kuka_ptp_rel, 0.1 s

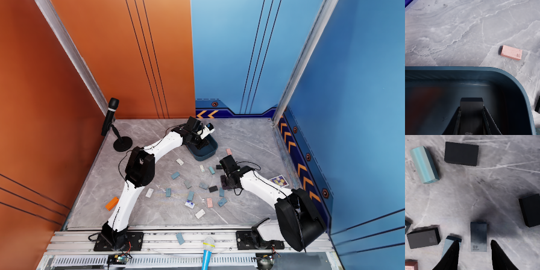R joints 28 78 41 -35 6 19, 249 -194 45, 33 4 -94, 13 -99 0, 39. L joints -34 140 122 -33 17 18, 486 -81 78, 33 -56 -76, -85 -52 1, 23. Camera -126 -61 874, 64 0 -76, -1 -100 -1

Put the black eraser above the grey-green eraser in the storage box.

R: PTP_REL {A1 0.20, A2 0.71, A3 -0.68, A4 1.27, A5 0.05, A6 0.18}
R: GRIP(38.4)
L: PTP_REL {A1 -0.02, A2 1.03, A3 -0.60, A4 1.53, A5 -0.02, A6 -0.03}
L: GRIP(11.0)
